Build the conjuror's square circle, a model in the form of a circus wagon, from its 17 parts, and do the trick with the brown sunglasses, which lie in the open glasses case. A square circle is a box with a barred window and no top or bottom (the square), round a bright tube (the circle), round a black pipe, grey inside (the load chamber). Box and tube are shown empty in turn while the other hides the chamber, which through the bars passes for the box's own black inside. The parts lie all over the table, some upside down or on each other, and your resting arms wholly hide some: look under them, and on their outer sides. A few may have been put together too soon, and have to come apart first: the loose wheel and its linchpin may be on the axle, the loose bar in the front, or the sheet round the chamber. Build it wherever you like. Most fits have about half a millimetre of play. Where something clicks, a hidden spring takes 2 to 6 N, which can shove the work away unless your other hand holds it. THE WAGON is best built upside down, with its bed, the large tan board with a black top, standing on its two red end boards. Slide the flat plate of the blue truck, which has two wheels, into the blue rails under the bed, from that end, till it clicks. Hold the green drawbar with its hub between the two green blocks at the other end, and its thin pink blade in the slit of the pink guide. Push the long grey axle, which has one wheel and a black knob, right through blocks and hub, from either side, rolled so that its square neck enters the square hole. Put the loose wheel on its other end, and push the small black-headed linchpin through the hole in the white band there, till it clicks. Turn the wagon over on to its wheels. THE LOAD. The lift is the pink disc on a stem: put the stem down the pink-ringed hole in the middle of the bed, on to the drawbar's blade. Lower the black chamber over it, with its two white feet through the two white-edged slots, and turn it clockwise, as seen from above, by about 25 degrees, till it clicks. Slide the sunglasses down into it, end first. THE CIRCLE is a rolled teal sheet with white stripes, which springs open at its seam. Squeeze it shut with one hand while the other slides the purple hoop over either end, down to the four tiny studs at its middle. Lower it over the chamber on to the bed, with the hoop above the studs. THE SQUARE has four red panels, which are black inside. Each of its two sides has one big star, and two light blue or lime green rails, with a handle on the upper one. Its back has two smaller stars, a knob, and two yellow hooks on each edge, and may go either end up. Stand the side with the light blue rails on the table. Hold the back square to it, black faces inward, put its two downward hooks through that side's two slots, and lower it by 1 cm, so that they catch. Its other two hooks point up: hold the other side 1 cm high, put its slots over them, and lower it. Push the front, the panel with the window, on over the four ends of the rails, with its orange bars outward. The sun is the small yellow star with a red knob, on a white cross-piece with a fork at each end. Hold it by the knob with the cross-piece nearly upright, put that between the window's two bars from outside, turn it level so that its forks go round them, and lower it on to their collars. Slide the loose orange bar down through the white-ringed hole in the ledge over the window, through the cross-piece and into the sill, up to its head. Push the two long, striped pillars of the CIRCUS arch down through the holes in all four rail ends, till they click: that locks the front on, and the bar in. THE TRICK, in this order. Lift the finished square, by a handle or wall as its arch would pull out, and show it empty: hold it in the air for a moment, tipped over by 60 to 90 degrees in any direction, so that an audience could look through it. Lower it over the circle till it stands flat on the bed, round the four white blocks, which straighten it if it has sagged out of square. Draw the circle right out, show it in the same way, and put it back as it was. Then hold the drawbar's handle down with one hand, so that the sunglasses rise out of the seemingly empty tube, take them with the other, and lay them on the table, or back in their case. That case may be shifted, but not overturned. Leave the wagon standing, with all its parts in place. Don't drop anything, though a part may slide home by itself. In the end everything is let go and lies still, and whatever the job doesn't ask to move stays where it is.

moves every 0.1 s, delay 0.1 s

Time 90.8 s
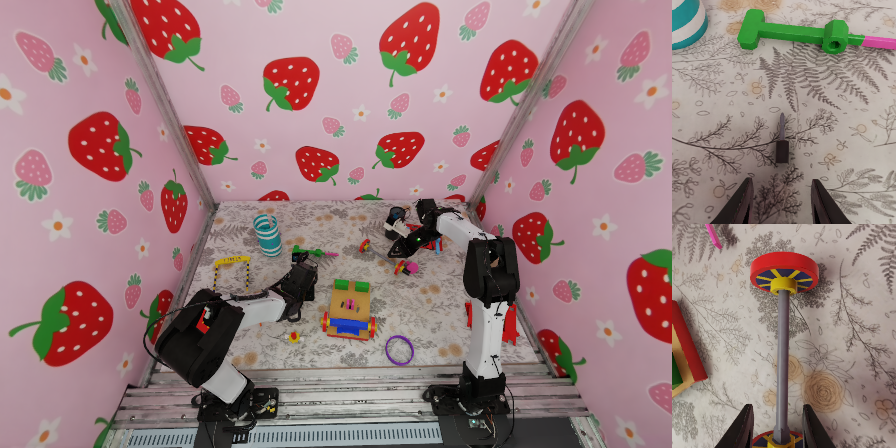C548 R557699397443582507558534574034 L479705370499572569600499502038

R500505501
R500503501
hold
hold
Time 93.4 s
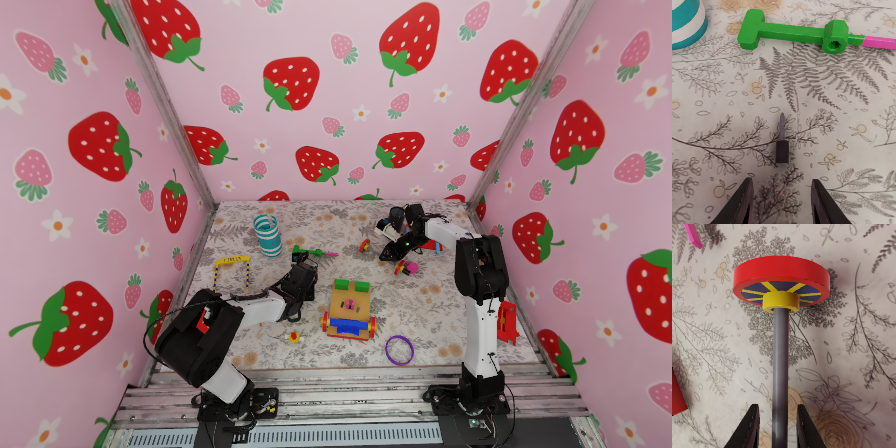C548 R551707399444583507558533574026 L479705370499572569600499502038

R501504498
R501503499
hold
hold
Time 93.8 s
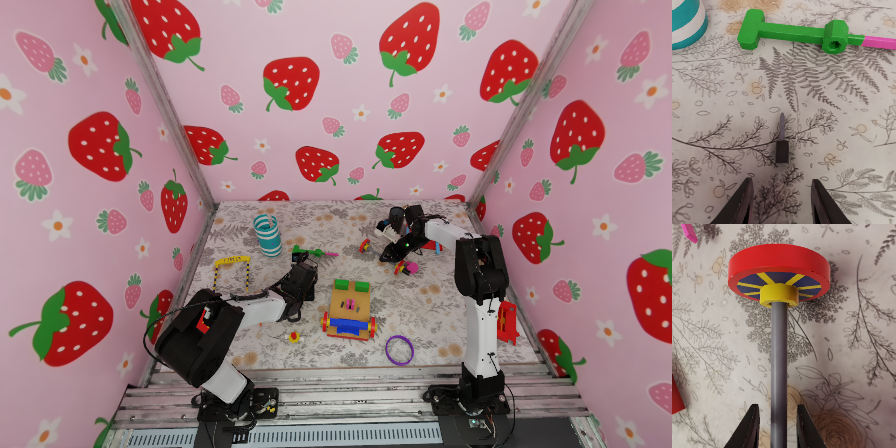C548 R551708398445583507559533574026 L479705370499572569600499502038

hold
hold
R500499500501500500474
R500499500501500500474
R500499500501500500491
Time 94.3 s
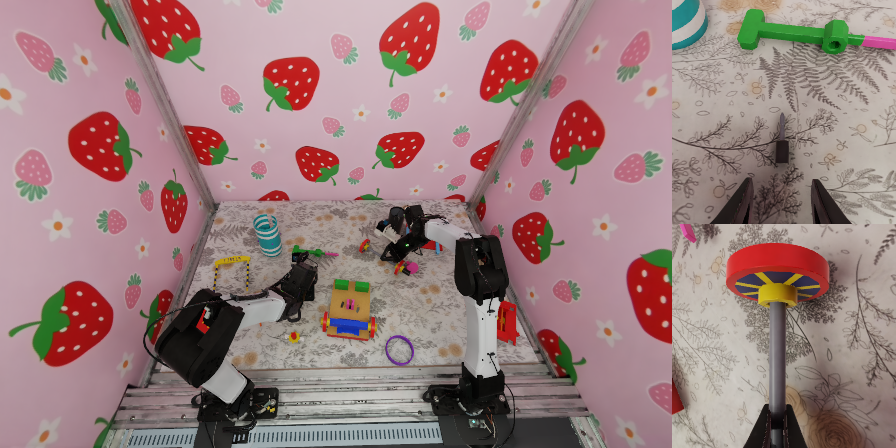C548 R551708398445583507559533574010 L479705370499572569600499502038

R500499500501500500491
R500499500501500500492
R501497500502500502491
R502495500502500503491
R502493501503500504491
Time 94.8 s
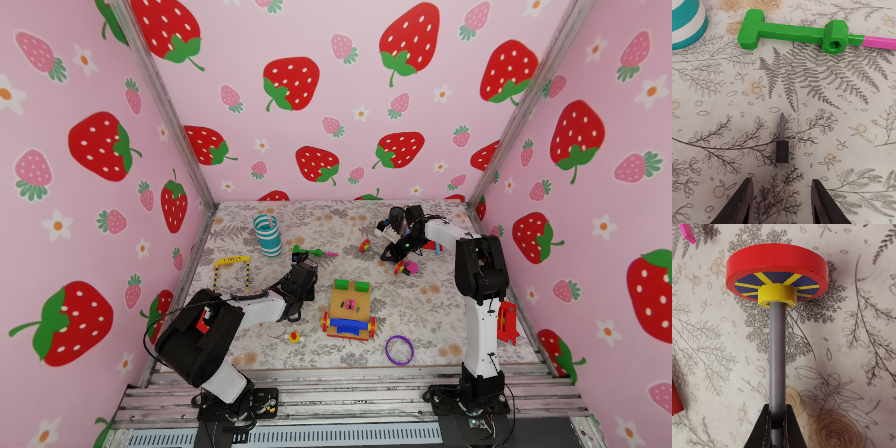C548 R551708398445583507559533574010 L479705370499572569600499502038

R502491501504500505491
R502482501505500507491
R502474502506500508491
R503466504507500508491
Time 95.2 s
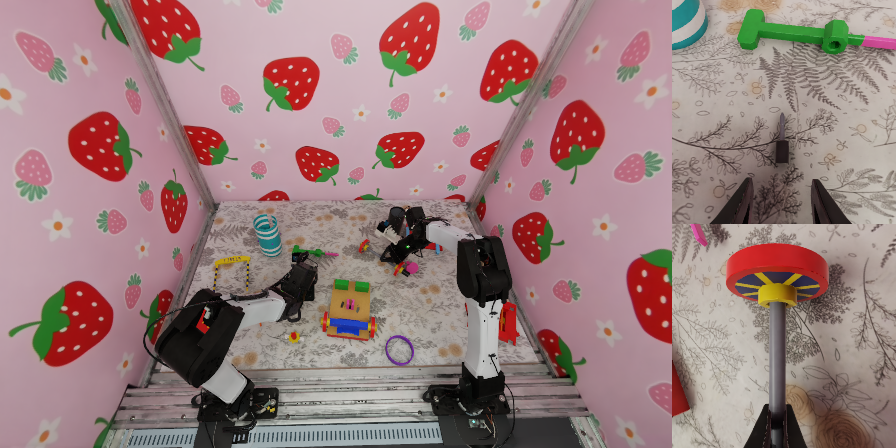C548 R550707397442581508558533574010 L479705370499572569600499502038

R503458505508500509491
R501459506508499509491
R499464505508499508491
R499472504506499506491
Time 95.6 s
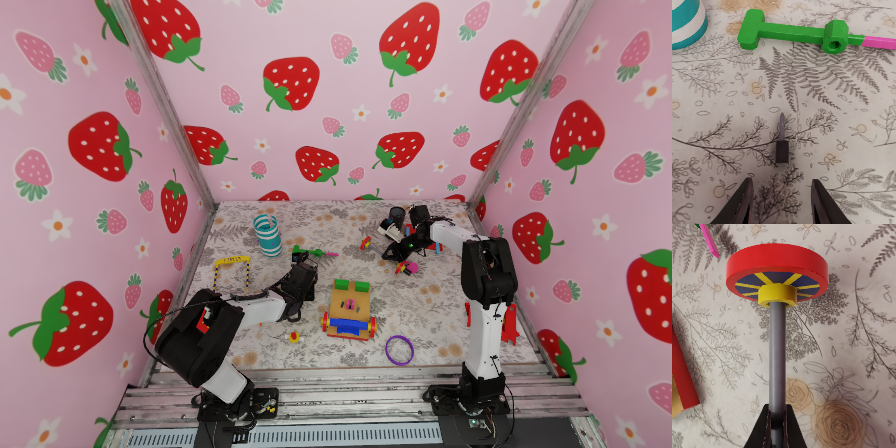C548 R551703397440579511557533575010 L479705370499572569600499502038

R499477503505499505491
R500477504505499505491
R500477504505499505491
R500479504504499505491
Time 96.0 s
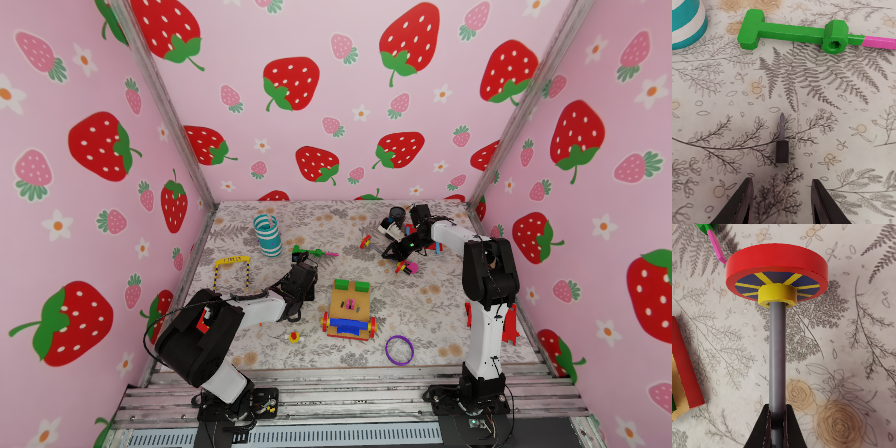C548 R551701397438578512557533575010 L479705370499572569600499502038

R500485503503499503491
R499492502
R499496502
R499497502
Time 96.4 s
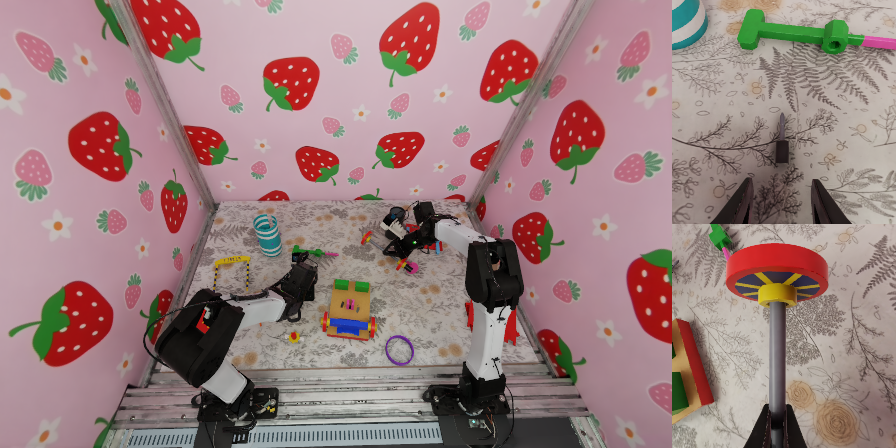C548 R551697397436575514555533577010 L479705370499572569600499502038

R499498503
hold
hold
R500502500
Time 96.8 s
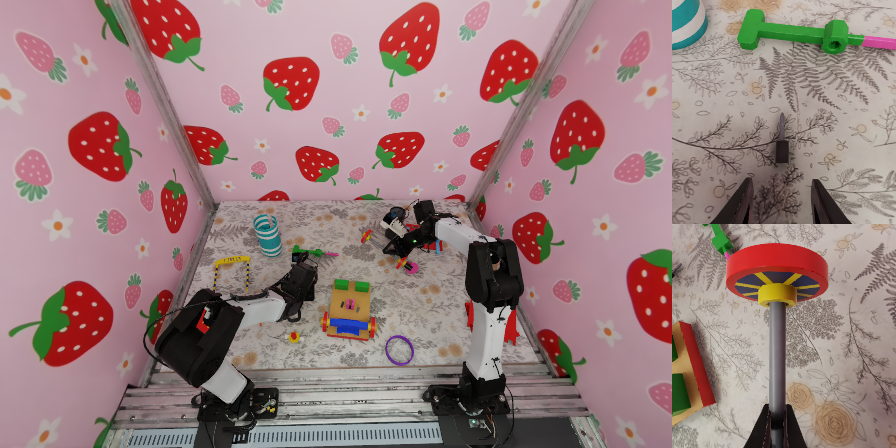C548 R551696398435575514555533577010 L479705370499572569600499502038

R500503500
R500503500
R500502500
R500502500
R500502500
R500502500
R492500496506496498491 L502496502500503493507
R483498492512491496491 L505493503499506486507
R478497488517488495491 L508489504499509480511
R474495486521486493491 L510485503499511476508
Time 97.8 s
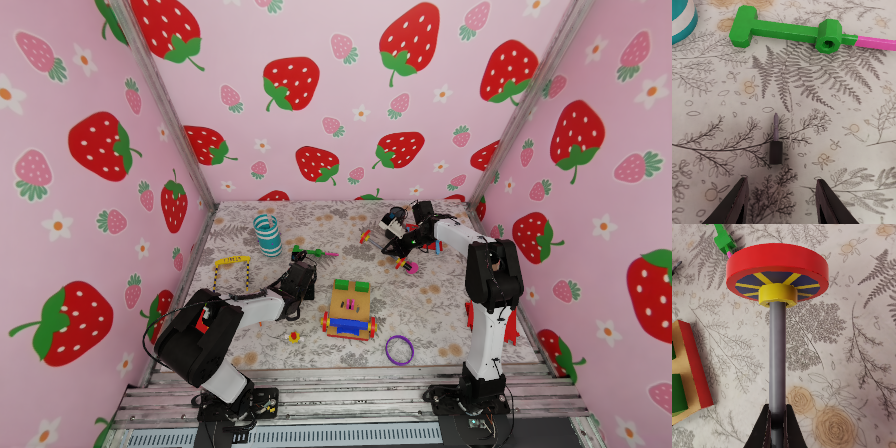C548 R549696397435575515552529581010 L480705371505573568600492500046

R476493489523486493491 L514484501499513475511
R479493493525487493491 L517485500499515474507
R480495494525487492491 L518485499499515474511
R480496493525487492491 L518484498500516474508
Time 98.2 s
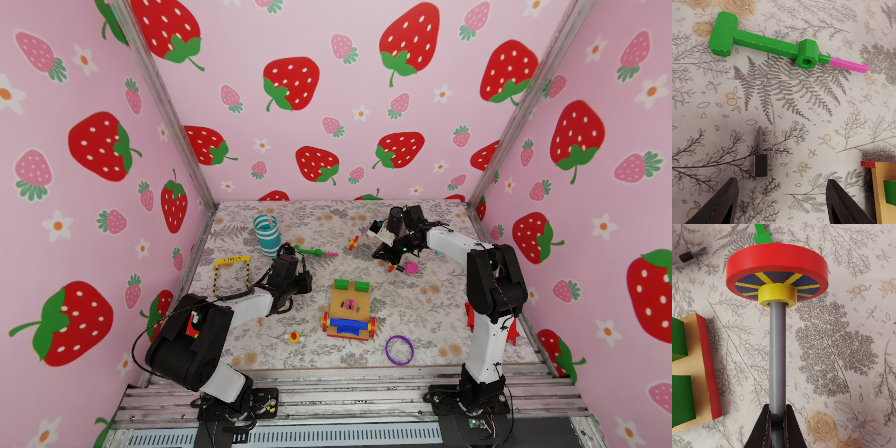C548 R540695391437575519537508592010 L481701373530570565594466493061

R479495493525487492491 L518483497500516474511
R479494494526487493491 L518483497500515473507
R479493495526488493491 L518484497499515473510
R479493495526488493491 L518486496498515473507
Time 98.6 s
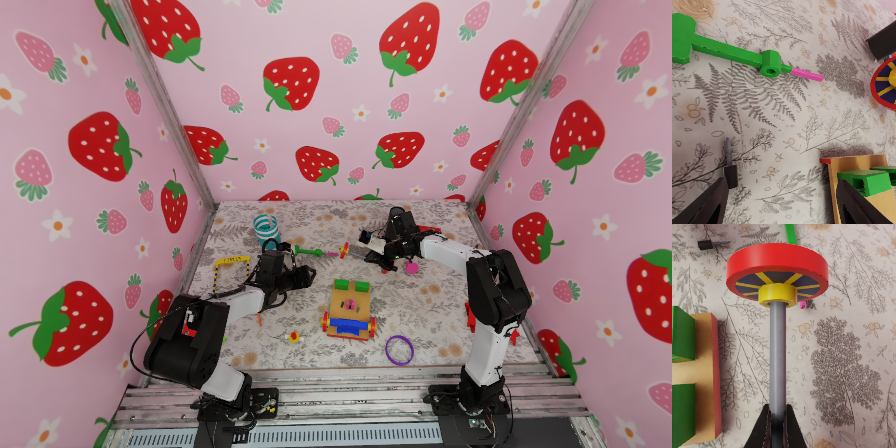C548 R532694387437574525522486597010 L484696375553560560582445483074

R479493495526488493491 L517486496498514474508
R479492495526488494491 L516483497499514475505
R480492495526488494491 L515482498500513477505
R482492496524490494491 L513482498501511479500
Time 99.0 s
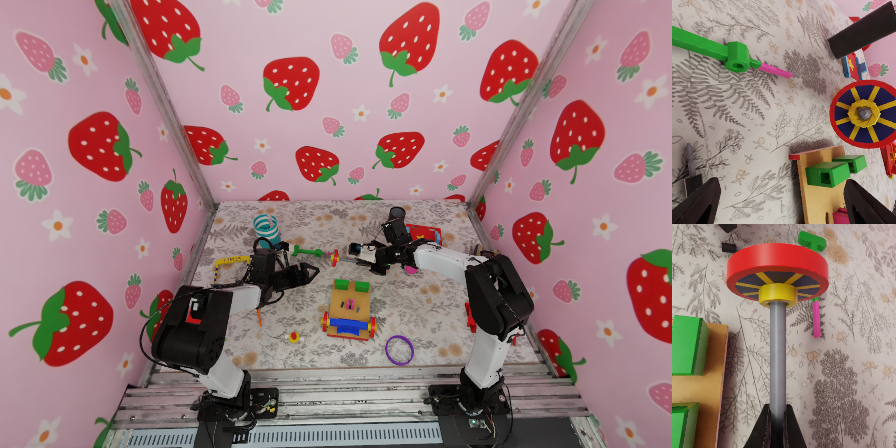C548 R525694383437572530508468594010 L487695375568550553568429480082

R486492499521493496491 L511482499502509483500
R493492503515497497491 L510481500502509483500
R499493505510500498491 L508481501502509483500
R502494505507501499491 L508482501501509482500
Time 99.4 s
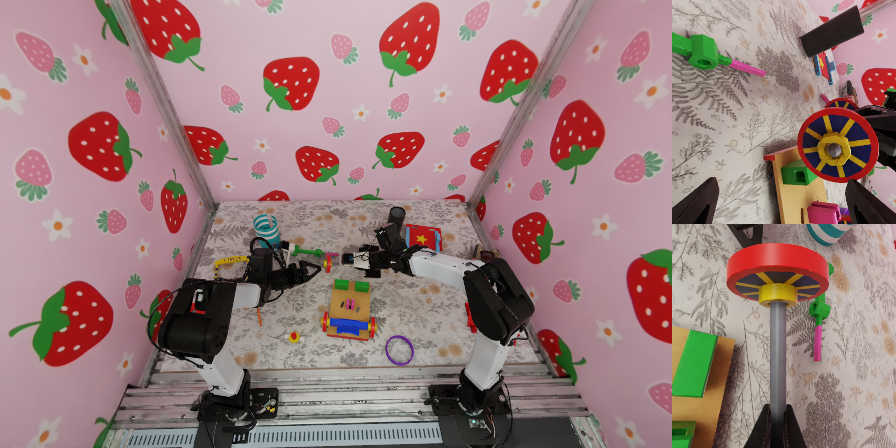C548 R521693382437570534498455589010 L489693375579539547554419477084

R502495504506501500491 L508481502502510481500
R501494504506502500491 L508478502503510481500
R501495504505502500491 L507477501503510481500
R501496502504502500491 L507476501503510481500
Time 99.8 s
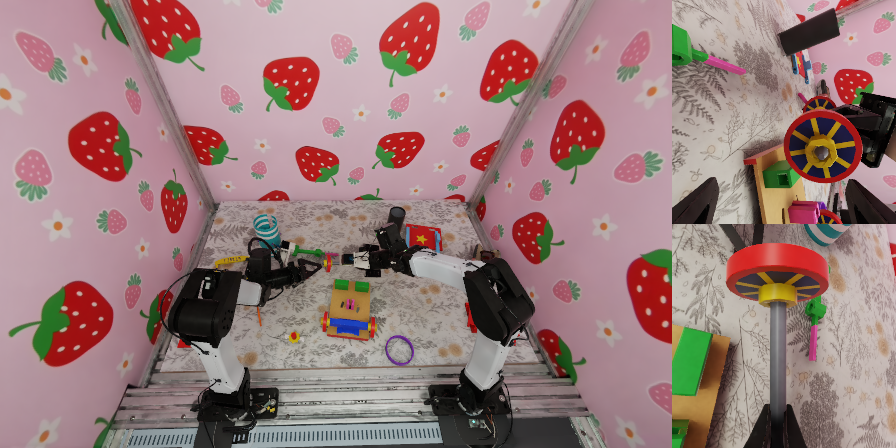C548 R521693382437569536497452588010 L491692376587527541539411476084

R500498501 L507476501503510481500
L505479500503508485500
L502482498504506490500
L500483498505504495500
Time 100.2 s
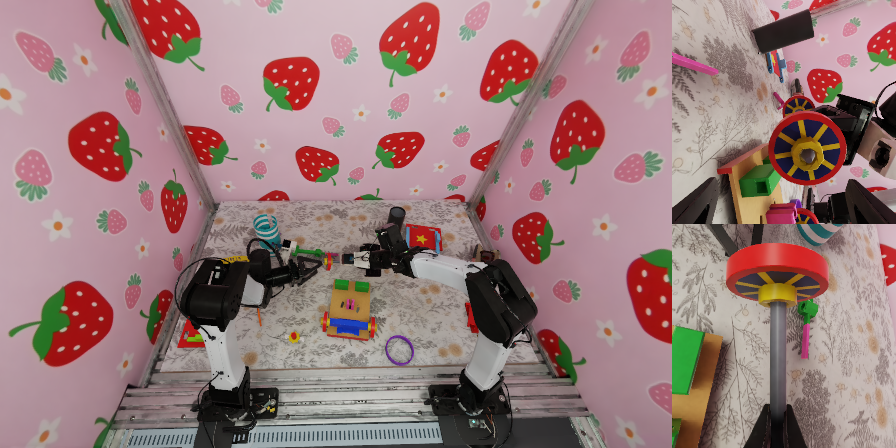C548 R521692383438568539498449586010 L494690376592513536523406476084

L499488498504503497500
L498492498503502498500
L498493499503502498500
L498495499
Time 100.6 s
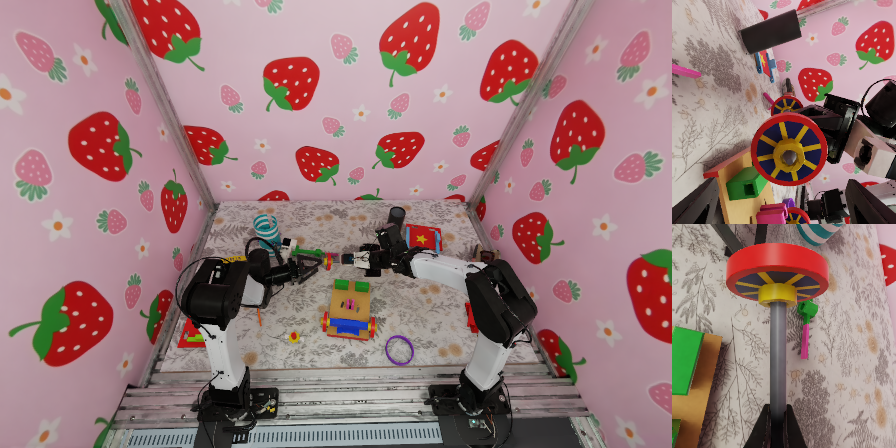C548 R521692383438568539498449586010 L494686376593509534519406473084

L499498499
hold
hold
hold
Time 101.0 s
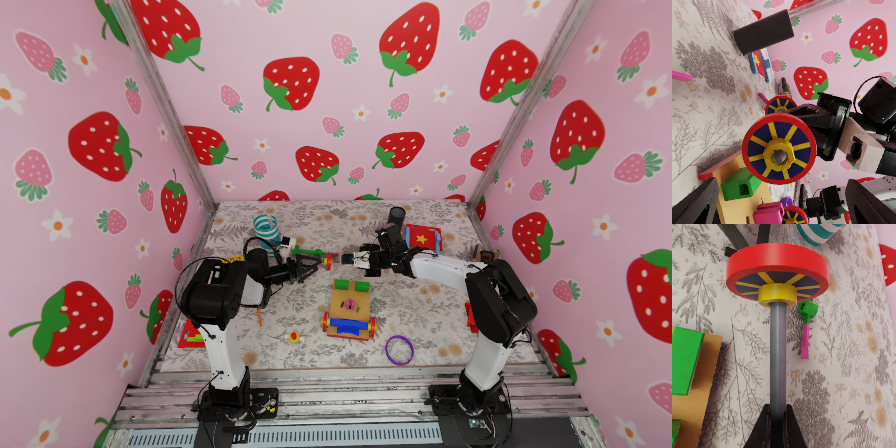C548 R521692383438568539498449586010 L493685376594508533518406471084

L500502500
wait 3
L506501503
L513501504500500500500
L512501505
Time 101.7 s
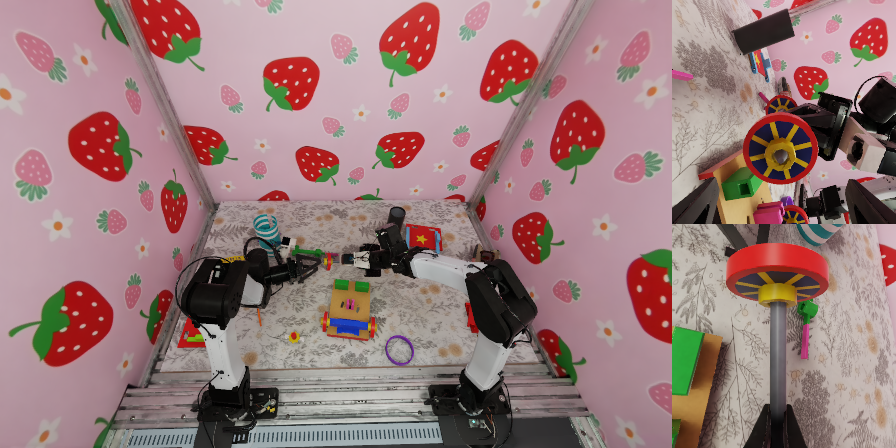C548 R521692383438568539498449586010 L494686376594508533518406471084

L514500506
L513500507
L512500508502498500500
L511500507
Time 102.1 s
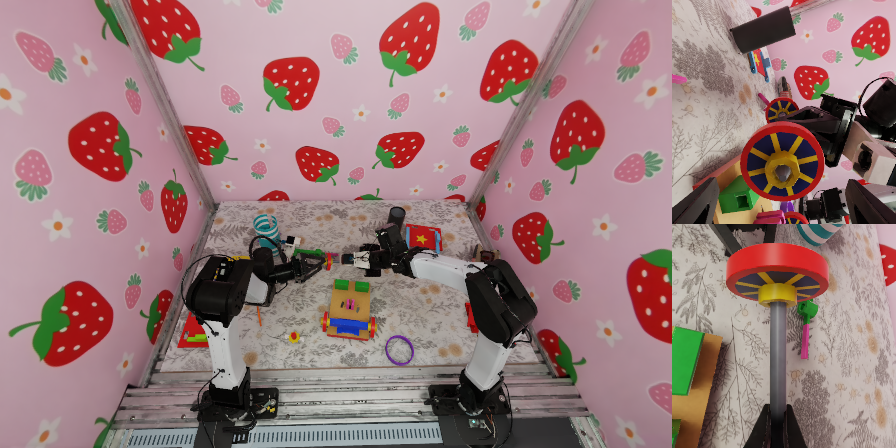C548 R521692383438568539498449586010 L497686378594508532518406471084

L510499506
L510498506
L511498506
L511499505
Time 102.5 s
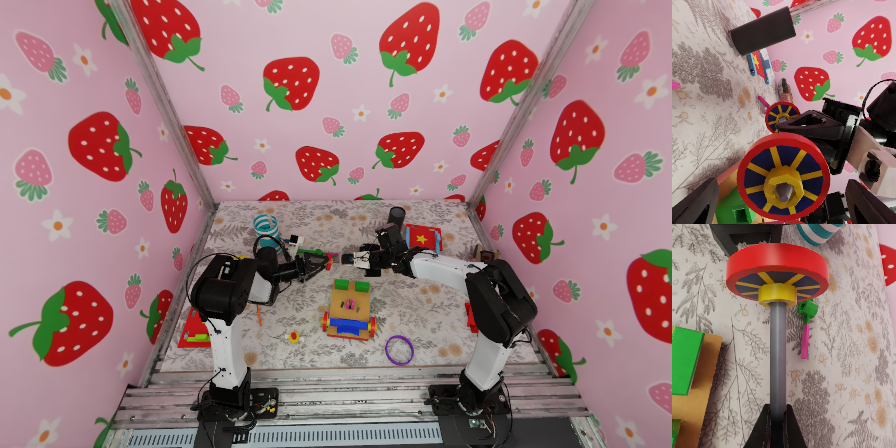C548 R521692383438568539498449586010 L500686379594508533518406470084

L508500504
L506500503
L503499503
L503499503
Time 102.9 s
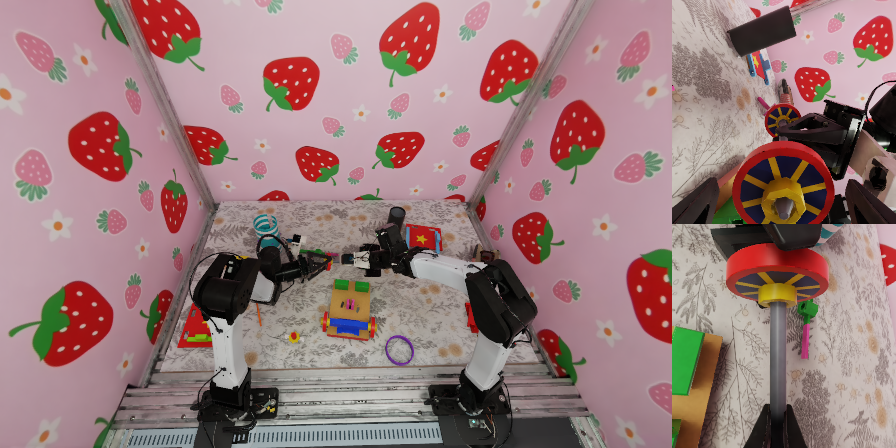C548 R521692383438568539498449586010 L502687380594508533518406471084

L503498502
L503499502
L503499501
L502499501
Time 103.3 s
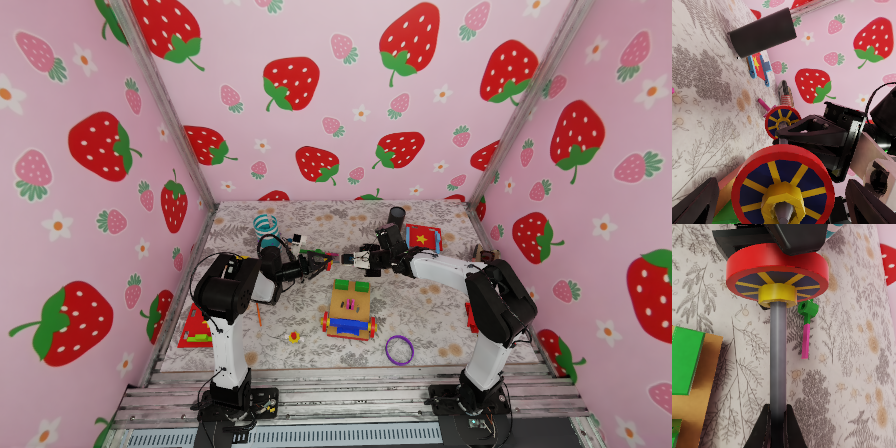C548 R521692383438568539498449586010 L502687380594508534518406470084

hold
hold
hold
hold
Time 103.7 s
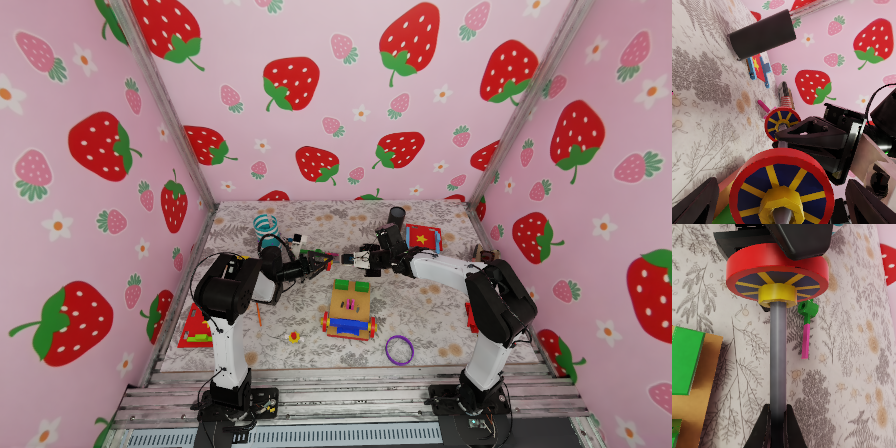C548 R521692383438568539498449586010 L502686380594508534518406470084

L500500500500501500460
L500500500500501500460
L500500499500501500460
L500500499500501500460
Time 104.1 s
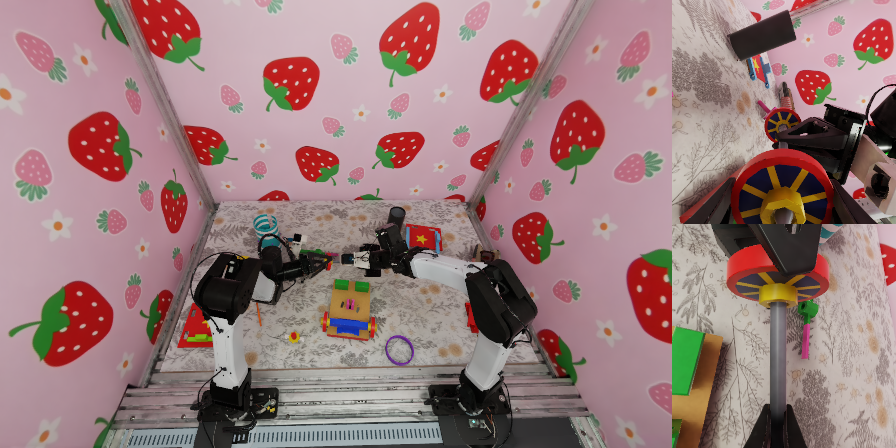C548 R521692383438568539498449586010 L502686380594508534519406470059

L500500499500501500460
L500500499500501500460
hold
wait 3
L494500500
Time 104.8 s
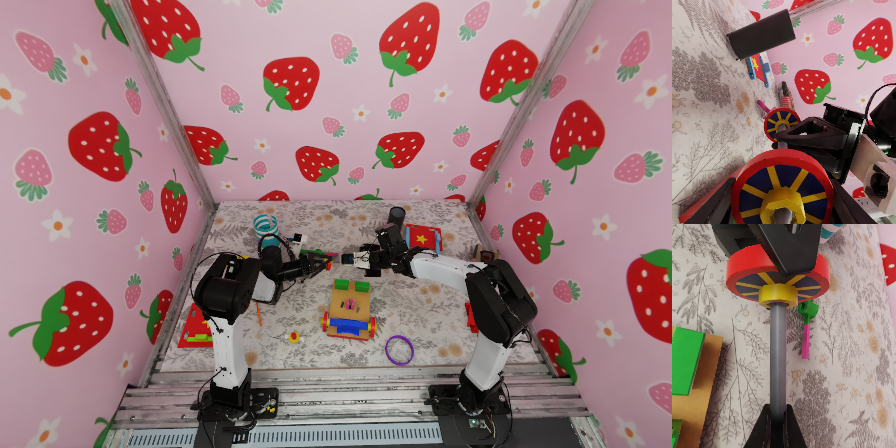C548 R521692383437568539498449586010 L502686380594507534518406470059

L488499500
L486499498
L484498498
R502500502 L482498499
R503500502 L479497499
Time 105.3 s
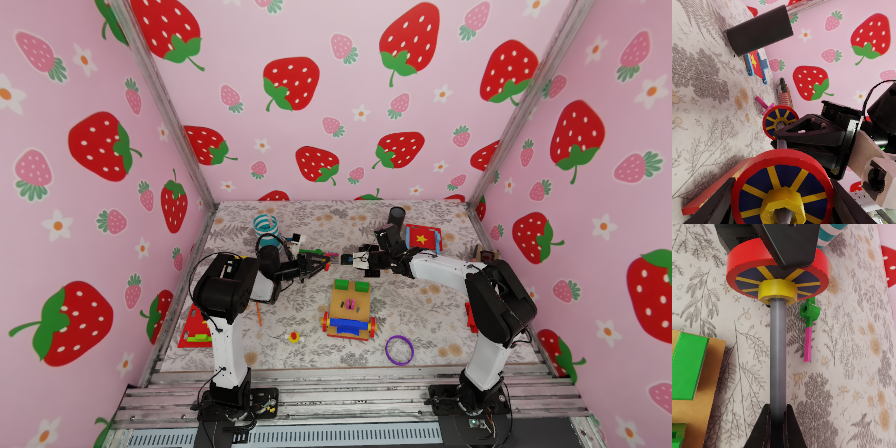C548 R520692382437568538499450586010 L501686379595507531517407469059

R503500502 L481498500
R505501502 L480498500499497500490
R506502502 L478498500498496500490
R507502503 L477498500498496501490
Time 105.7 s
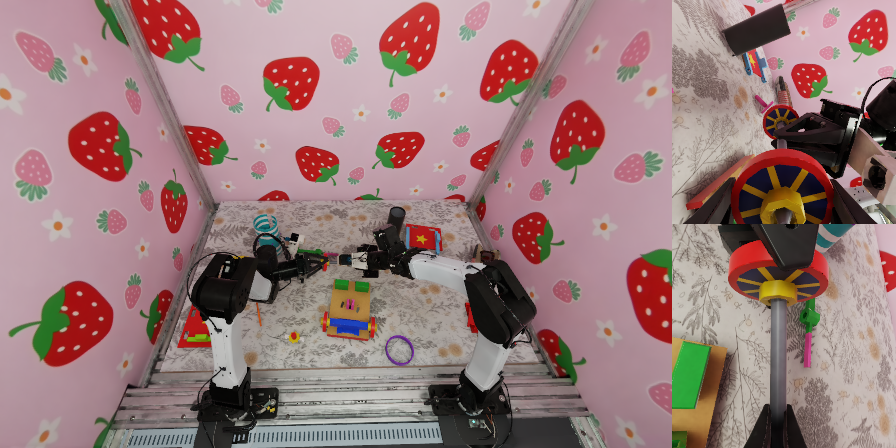C548 R518691382436567538499449586010 L499686379595506530516407467059

R508503503 L475498499498496501490
R510504504500501497491 L474499500497496501490
R511506504499502496491 L473500499496496500490
R513507504499502496492 L475501500496495500490
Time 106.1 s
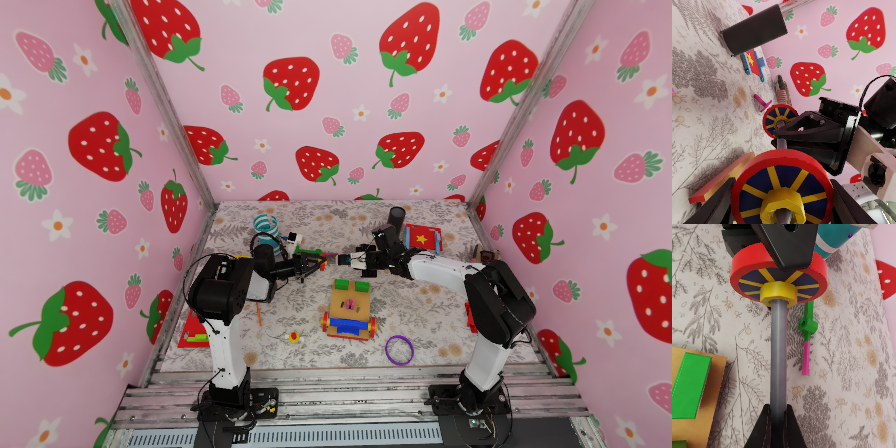C548 R516690381433564537498448586010 L497684378596506529516408466059

R515508505499503495492 L477501501496495500490
R517508507499503495492 L479501503496494500490
R517508507499504494492 L480501504496493500490
R517508507500504494492 L480501504496493500490
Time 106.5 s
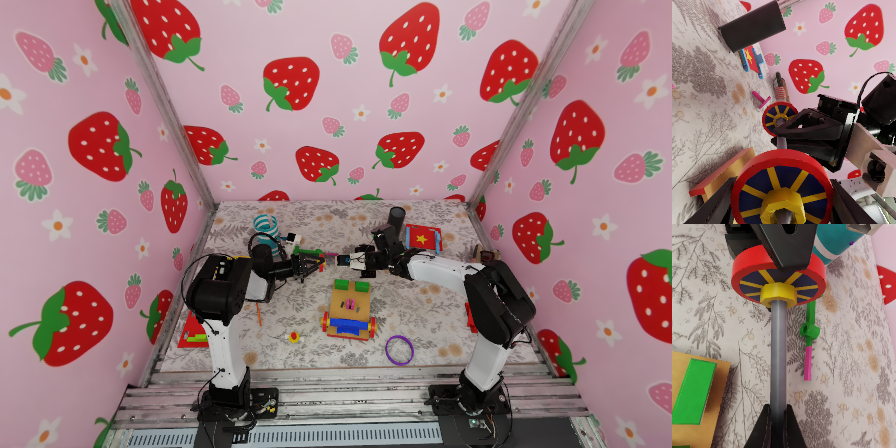C548 R516689380432564536497449586010 L497684378596506528516407466059

R518508508500504494492 L480501504496493500490
R517508508500504494492 L480501504496493501490
R517508507500504494492 L480501504497493500490
R517508507500504494492 L480501505496493500490
R517508507499504494492 L480502505497493500490
R518508507499504494492 L480501505497493500490
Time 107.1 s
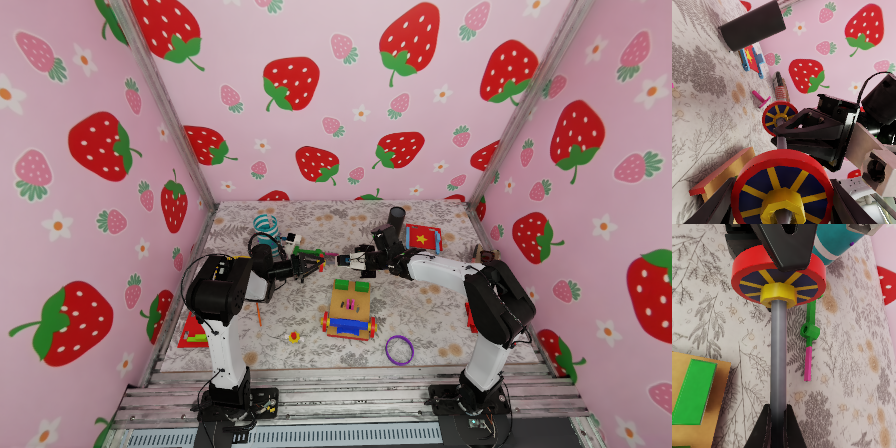C548 R516689380432564536497449586010 L497684378596506527516407466059

R517508507500504494492 L480501505497493500490
R517508507499504494492 L480501505497493500490
R517508507499504494492 L480501505497493500490
R518508508499504494492 L500500500500500500490
R518508508499504494492
R518508508499504494492
R516508508500504494492 L497499501
R515507507500504495492 L496498501
R514507507501504495492 L496498501
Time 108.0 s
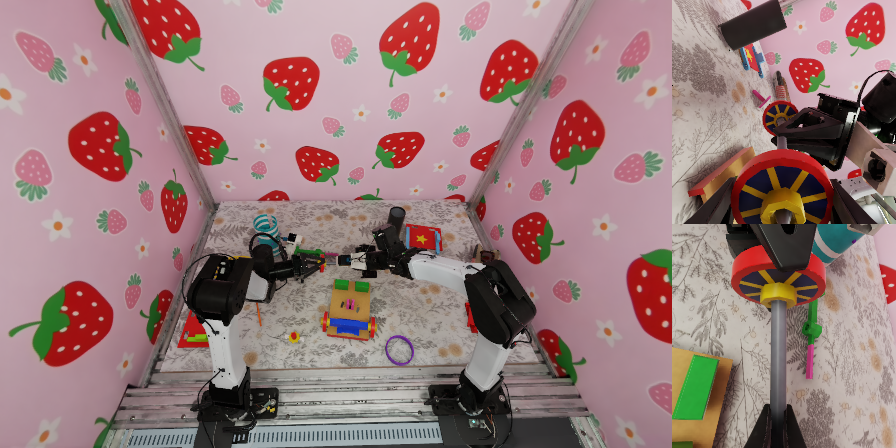C548 R516690380432565535497450586010 L497685378596506527516407466059

R513506507501504495492 L496499501
R513506507501504495492 L496499501
R508504505500503497492 L496498501500497500490
R505502503500502499492 L495498502501496501490
R503501502500501499492 L495498502501495501490
R503501502 L495498502501495501490
R504502501 L495498502500495501490
R504502501 L493498502497496501490
R503502501 L491498502493497502490
R503502502 L491498502492497500490
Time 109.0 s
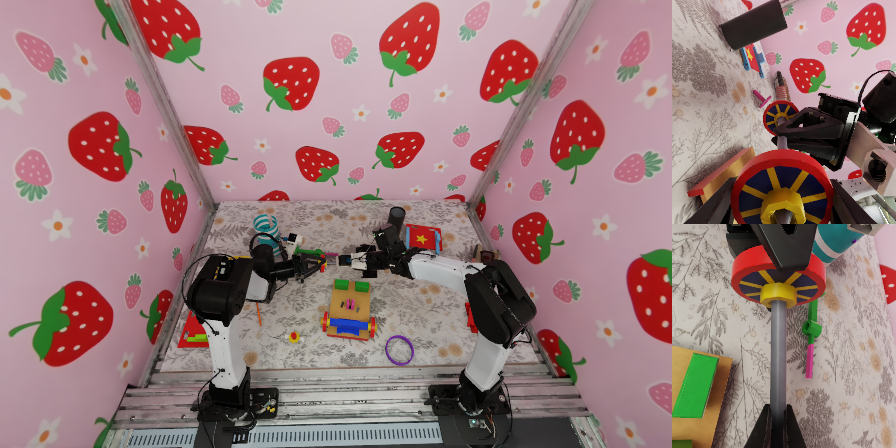C548 R517690380432565535496450586010 L498685377596507528517407468059

R504502502 L490498502492497498490
R504502502 L490498503496496496490
R504502502 L489498503499495496490
R504503502 L489499502504494498490
